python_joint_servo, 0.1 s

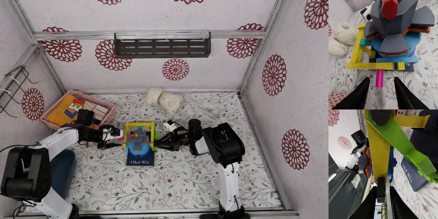R joints 16 123 49 62 -85 76, 314 -39 116, -19 98 -3, 5 -2 -100, 26. L joints -5 95 59 -29 44 81, 343 158 122, 24 -72 -65, -95 -2 -32, 52. Camera -136 -55 900, 65 -1 -76, -2 -100 0
right.servo_j([0.278, 2.142, 0.853, 1.077, -1.475, 1.321])
right.gripper.move(0.026)
left.servo_j([-0.087, 1.664, 1.023, -0.511, 0.769, 1.418])
left.gripper.move(0.052)

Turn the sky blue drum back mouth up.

right.servo_j([0.287, 2.143, 0.870, 1.072, -1.464, 1.315])
left.servo_j([-0.098, 1.675, 1.020, -0.470, 0.762, 1.395])
